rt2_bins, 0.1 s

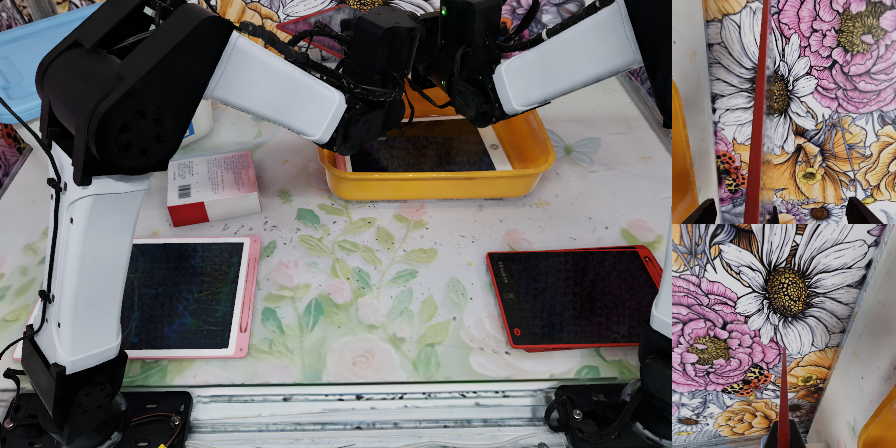R 524 -81 177, 96 24 -16, -14 -9 -99, 5. L 468 -4 189, 99 5 -12, 12 8 99, 73. Camera -196 42 547, 67 0 -75, -1 -100 -1

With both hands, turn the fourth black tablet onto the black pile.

0 128 128 128 128 128 128 255 128 128 127 128 128 128 53
